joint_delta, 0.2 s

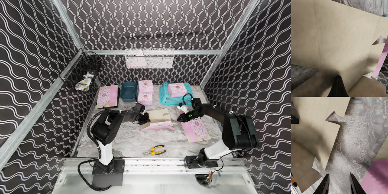R joints -2 93 52 -42 -33 -22, 289 -223 58, 12 55 -83, 41 -79 -46, 32. L joints -31 111 57 -6 31 -47, 313 20 14, 10 -65 -75, 11 -75 66, 0. Camera -60 72 799, 63 -3 -78, -5 -100 0

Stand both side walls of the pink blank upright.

R538564575445517643501 L501501497489497504500
